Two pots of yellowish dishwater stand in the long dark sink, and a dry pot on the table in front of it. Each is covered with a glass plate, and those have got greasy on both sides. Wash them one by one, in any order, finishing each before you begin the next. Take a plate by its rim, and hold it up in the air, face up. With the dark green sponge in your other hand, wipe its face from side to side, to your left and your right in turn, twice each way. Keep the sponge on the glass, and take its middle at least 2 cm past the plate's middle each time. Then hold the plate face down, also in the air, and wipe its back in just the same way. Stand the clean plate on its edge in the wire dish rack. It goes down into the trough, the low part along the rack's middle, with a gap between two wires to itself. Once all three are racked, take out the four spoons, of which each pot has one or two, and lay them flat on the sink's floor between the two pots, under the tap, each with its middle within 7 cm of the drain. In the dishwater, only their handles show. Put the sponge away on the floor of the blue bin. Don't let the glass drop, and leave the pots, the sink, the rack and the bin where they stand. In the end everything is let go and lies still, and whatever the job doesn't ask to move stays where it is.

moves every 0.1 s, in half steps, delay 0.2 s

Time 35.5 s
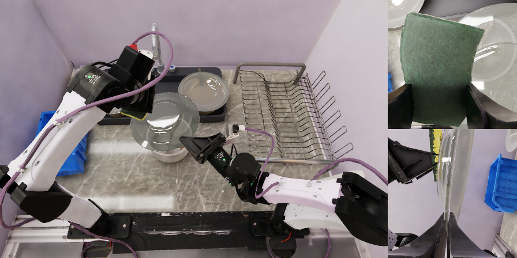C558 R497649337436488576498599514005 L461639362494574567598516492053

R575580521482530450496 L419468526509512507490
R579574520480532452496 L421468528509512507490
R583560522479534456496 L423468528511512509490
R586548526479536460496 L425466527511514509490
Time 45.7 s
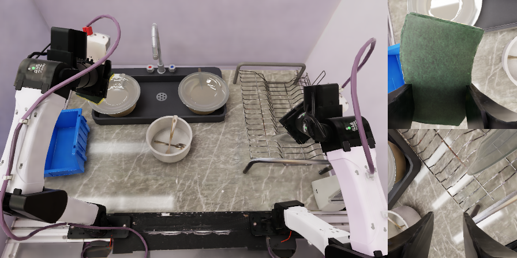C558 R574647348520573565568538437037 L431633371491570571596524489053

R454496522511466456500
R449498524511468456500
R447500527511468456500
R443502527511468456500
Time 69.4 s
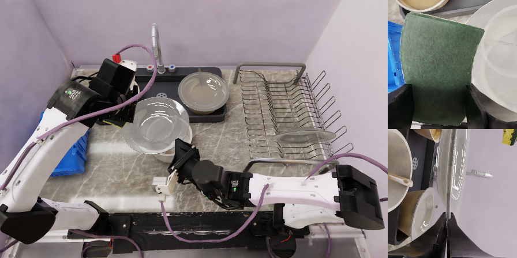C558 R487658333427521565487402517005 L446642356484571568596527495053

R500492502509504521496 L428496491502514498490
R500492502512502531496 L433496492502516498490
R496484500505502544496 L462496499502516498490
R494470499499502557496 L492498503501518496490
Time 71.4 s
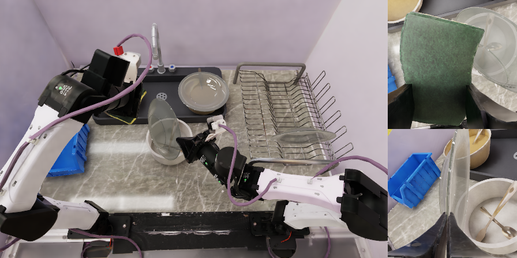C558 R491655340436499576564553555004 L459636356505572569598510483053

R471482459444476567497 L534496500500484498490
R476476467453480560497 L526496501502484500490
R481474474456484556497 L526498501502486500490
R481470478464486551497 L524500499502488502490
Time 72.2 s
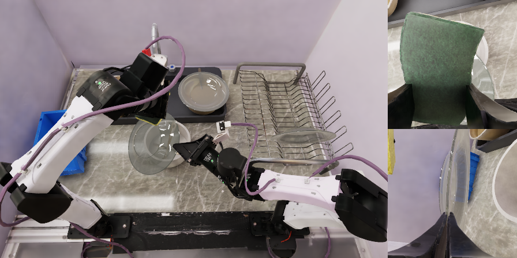C558 R490659337431506572531592523004 L475639357505573568599507485053

R489464489481492539497 L508494501502492504490
R491466489480492537497 L508496501502492504490
R491464489482490549497 L502496500500492504490
R491462491484490562497 L496494499502492504490
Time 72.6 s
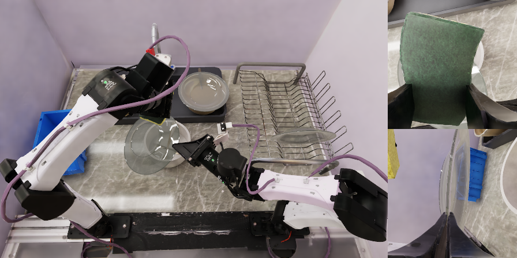C558 R490659337431506573524596515004 L477639357505573568599507485053

R491460491493488571497 L492492499502492504490
R493450489503486576497 L490492499502492504490
R494432487508486566497 L490492499502492504490
R498408484509488559497 L490492499502492504490
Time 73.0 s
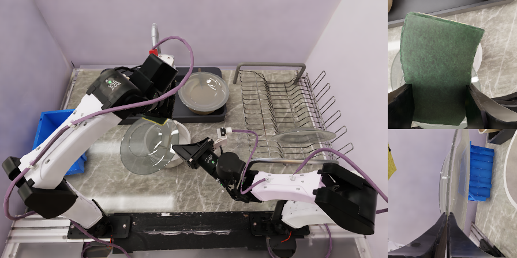C558 R489664337431502573511599508004 L479639357505573568599507486053

R502396482510488551497 L492494499502494502490
R502402482508488545497 L494498499
R502424484504488536497 L496500500
R500442484501488528497
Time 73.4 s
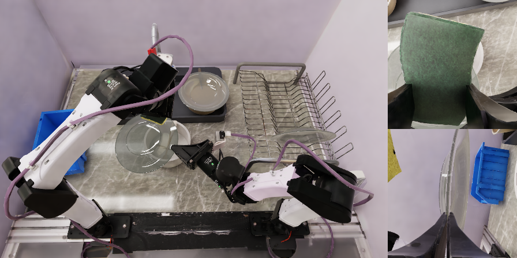C558 R489663338431491572498599511004 L478638357503573569599508488053

R500450486501490524497
R501458488500492520497
R501468492502494514497
R502480498501498508497
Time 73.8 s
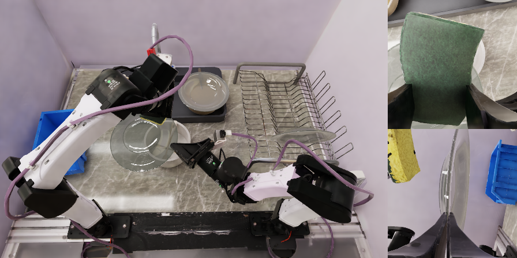C558 R489658336430484570488599511004 L477638357502573569599508489053

R500492500
R499502504
R497508504
R497508504
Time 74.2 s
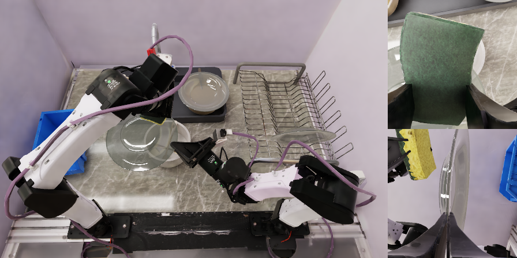C558 R489653335430479568482598511004 L477638357502573569599508489053

R497508504
R497508504
R497508504
R496508502
R496506502
R496506502
R498506502
R498502502
hold
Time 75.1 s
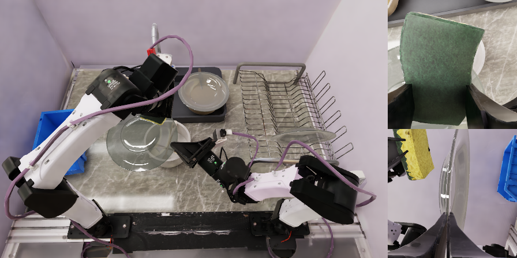C558 R489654335430480568483598511004 L477638357502573569599508489053

hold
hold
hold
hold
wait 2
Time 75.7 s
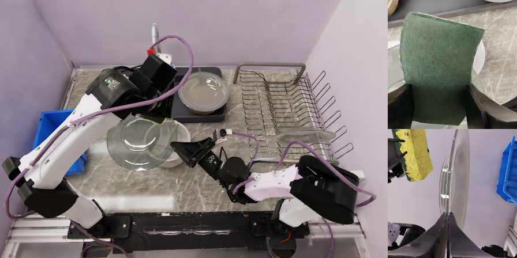C558 R489654336430480569483598511004 L477638357502573569599508489053

L493510477506500497490
L484520456511500493490
L474530435515500490490
L467520426521498487490
L477514457520494485490
L488526485515492490490
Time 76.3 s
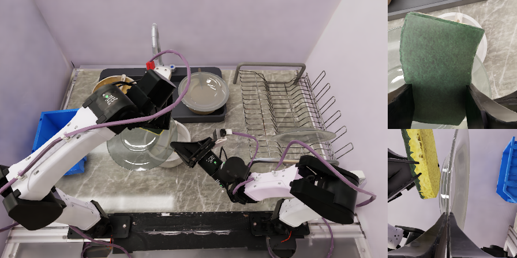C558 R489654336430481569483598511004 L476643349505572569599507486053

L491528507509490495490
L491526511504492500490
L467514508504492500490
R500494498 L448508502504494500490
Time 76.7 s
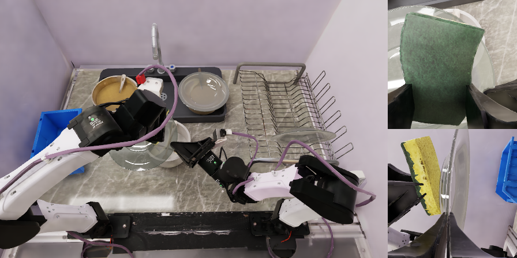C558 R489655336430481569484598511004 L474645345509567574599503485053

R502492498 L423512499502494502490
R502492498 L413514495
R502492498 L419516494
R502492498 L429518493499504506490
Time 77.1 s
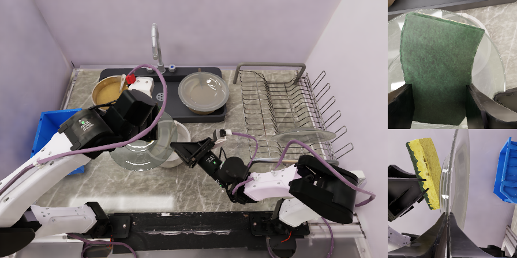C558 R489655336430482569485598510004 L467645346507565576599501490053

R502492498 L451520494499506506490
R500492498 L471520493497506504490
R500494498 L491516495497506504490
R500494498 L504516498496504502490
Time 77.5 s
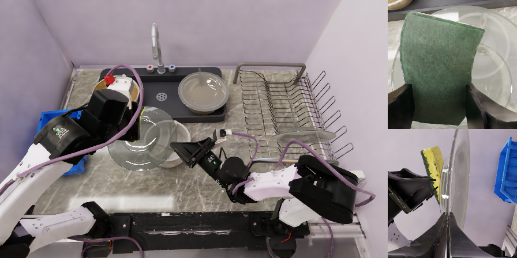C558 R489655336430482569485598511004 L456645346506564576600502491053

L524514497
L542512499
L563510500
L573502501
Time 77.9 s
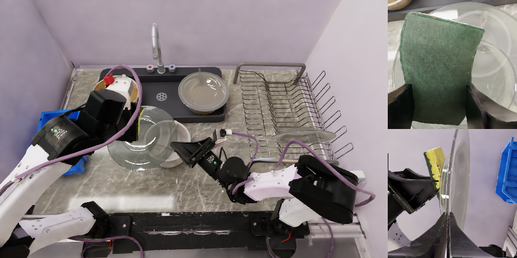C558 R489655336430481569484598511004 L457645345507565576599502489053

L569504502498494500490
L559504501498492500490
R502494500 L534506498498490500490
R502494500 L516506496498490500490
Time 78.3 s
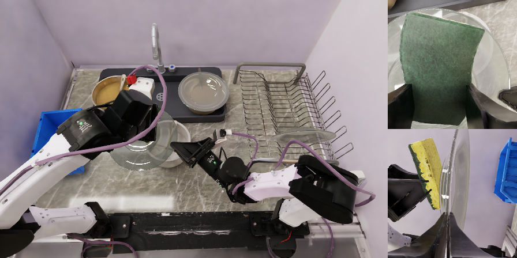C558 R489655336430482569485598511004 L470645346510565575599503485053

R502494500 L495508495498490500490
R500494498 L485510496498492502490
R500494498 L463510494498494502490
R500496500 L443512495499494504490
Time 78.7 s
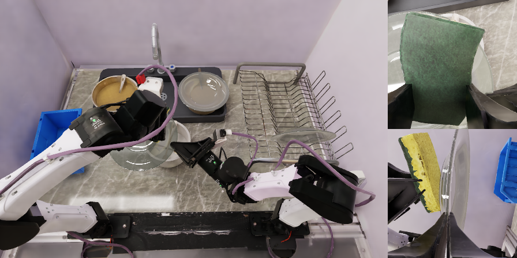C558 R489655336430482569485598511004 L474645346509565575599502486053

R502494500 L420514492499494504490
R502496500 L408516491499496506490
L414520490499500506490
L426522491497504506490
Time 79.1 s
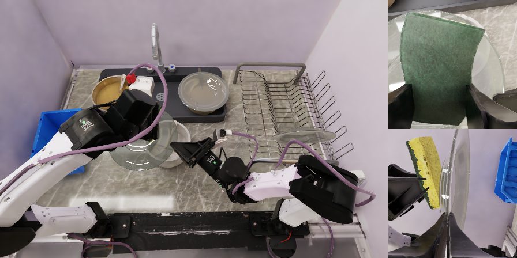C558 R489655336430481569484598511004 L468645346508565576599500490053

L449524492495506507490
L469522494495508507490
L491522493495508507490
L503522494495506507490
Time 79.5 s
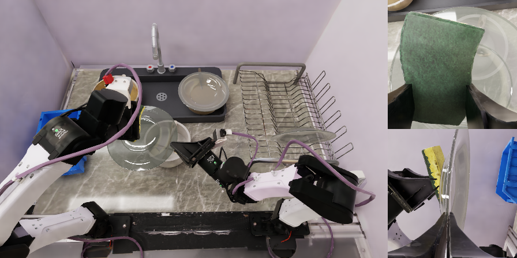C558 R489654336430480569483598511004 L456645346506564577600500492053

L522520495495504505490
L540518495495502505490
L562516496497500504490
L574510499
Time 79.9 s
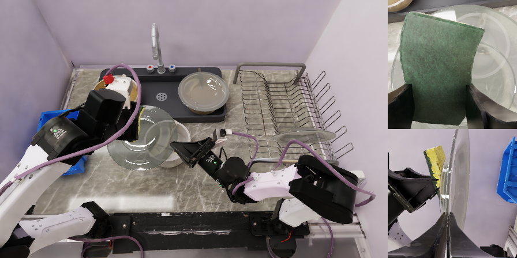C558 R489654336430480569483598511004 L457645346507564577599502489053

L568510500496494500490
L556508499496490500490
R502496500 L528508497496490500490
R502494500 L513508494498490500490
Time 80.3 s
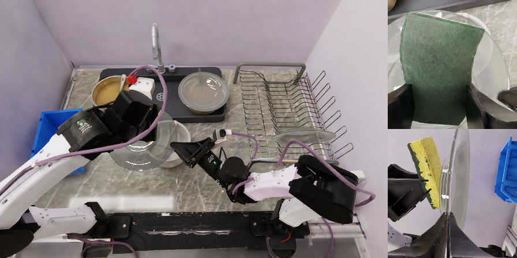C558 R489655336430482569485598510004 L470645346510565576599503485053

R502494500 L499508494498490502490
R502494500 L491494493498492502490
R502494500 L483482492499494504490
R500496500 L473468491499494504490
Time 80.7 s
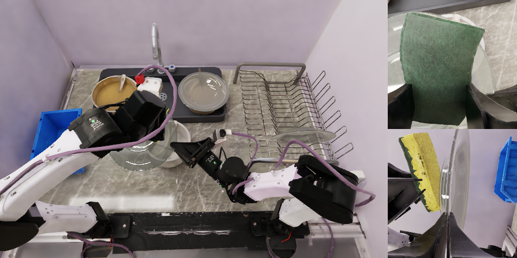C558 R489655336430482569484598510004 L474645346509565576599502487053

L464458488499494504490
R498504500 L469472490497496504490
R498508500 L473492491495496507490
R498510500 L477510493493496509490
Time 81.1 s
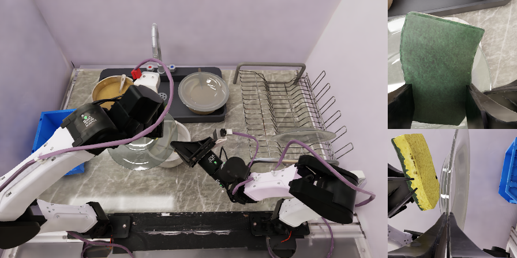C558 R489653336431479569482598512004 L473639346510564576599500487053

R498508500 L483514494495498509490
R498508500 L485510496497498506490
R498508500 L487508496497498504490
R498508500 L488508497
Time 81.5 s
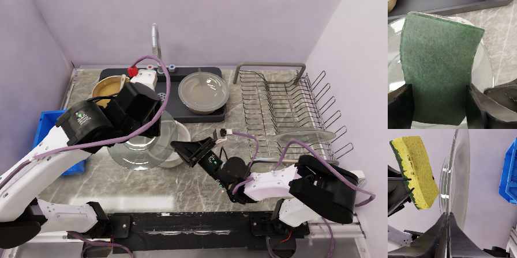C558 R489653336431479569482598512004 L472638345509565576599501488053

R498508500 L490506497
R498508500 L494504499
R498504500 L498502498
hold
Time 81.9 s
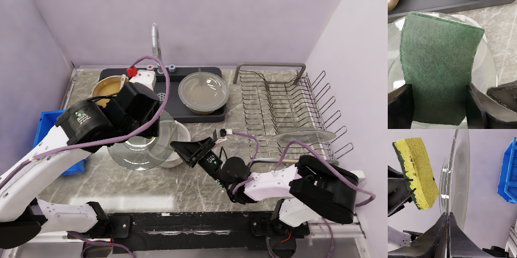C558 R489654336430480569483598511004 L471639345507566575599503489053

hold
hold
hold
hold
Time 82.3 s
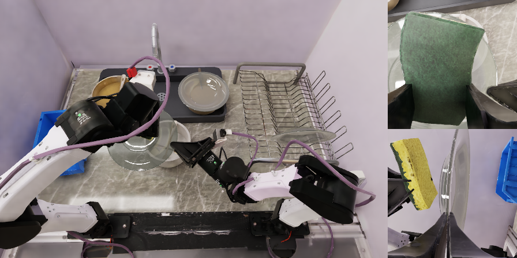C558 R489655336430481569484598511004 L470639345507566575599503489053

R513510508504502485497 L470502506499500506490
R526522515507506471497 L441504511499498510490
R533532522509506461497 L415504514498498514490
R537544526509508457497 L407504513496502517490
R531564524506506453497 L415504510494506517490
R539576521498508450497 L419510512492510517490
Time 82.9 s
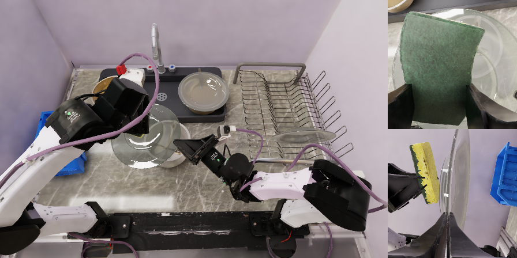C558 R492652338431482570490598515004 L461639347501566575600507493053

R549574520494510450497 L421514512490512519490
R563566520492514453497 L421514514490512519490
R552558516493512463497 L447508511494514513490
R559558517488516467497 L447508513494514513490
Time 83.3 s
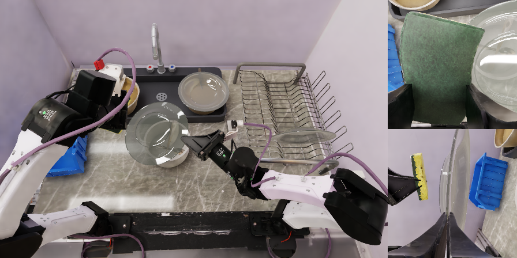C558 R498654341432492573507598518004 L445639350494568573599514496053

R562562516482518468497 L443508515494514513490
R575560521480524468497 L428506519494510515490
R565550520483522474497 L446504517495510511490
R571544523481526478497 L478502515499514506490
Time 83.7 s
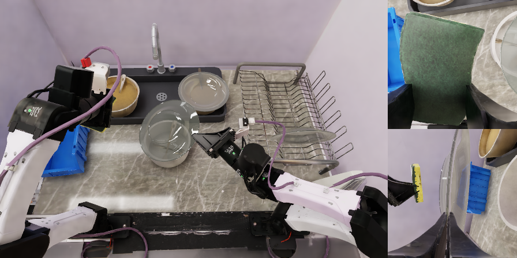C558 R506654344437499578518597515004 L433640351489571570598520495053

R576540527477530479497 L503502512500516502490
R582534528477532481497 L512500513502512500490
R590516531478536487497 L512500513504508500490
R591502533479540493497 L510500513504506500490
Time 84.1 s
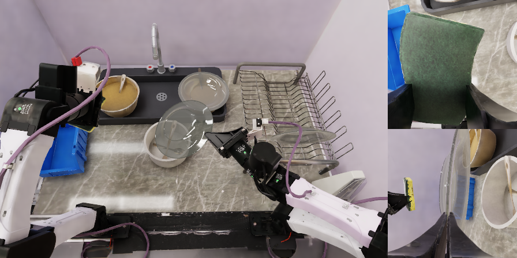C558 R517656346446508584526596508004 L427641351488572569597524492053

R582500530477536495497 L510500513504506498490
R584500530477538495497 L509498511
R588502531475540495497 L507498507
R582506528475538495497 L505500505
